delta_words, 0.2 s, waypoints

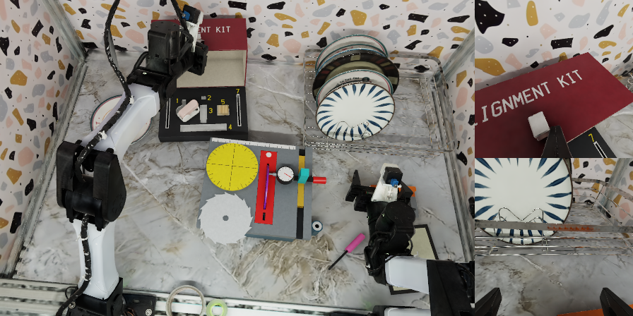R 360 799 330, 17 26 95, 99 -5 -16, 93. L -86 665 638, 37 40 84, 91 1 -41, 0. Camera 887, 1 90 43, 100 -1 0

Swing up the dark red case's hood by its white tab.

R right 0 tipaway 0 L left 7 down 3 away 4 tipnear 1 ccw 2
